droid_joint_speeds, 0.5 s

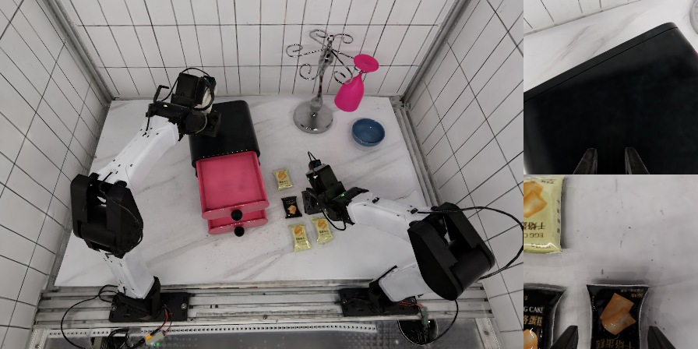R joints 31 86 38 -12 10 18, 298 -159 38, 51 10 -86, 19 -98 0, 52. L joints -18 104 93 -39 -1 -1, 469 149 201, 60 -19 -78, -31 -95 0, 22. Camera -109 22 884, 50 -2 -86, -3 -100 1

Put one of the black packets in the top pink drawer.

[0.00, 0.07, -0.05, 0.11, 0.00, 0.00, 0.43, -0.01, 0.00, 0.01, -0.01, -0.02, -0.01, 0.77]
